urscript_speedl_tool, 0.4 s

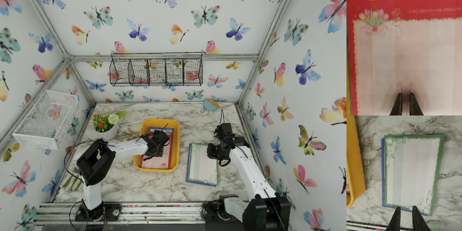R 192 753 356, -19 94 27, 97 22 -9, 19. L -112 864 430, -2 93 38, 99 7 -10, 12. Camera 901, -1 77 63, 100 1 0

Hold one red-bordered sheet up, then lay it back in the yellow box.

speedl(in_tool([0.001, -0.035, -0.006, -0.08, -0.06, -0.03]), a=5) # right
rq_move(201) # right
speedl(in_tool([0.001, 0.000, 0.000, 0.00, 0.00, 0.00]), a=5) # left
rq_move(222) # left
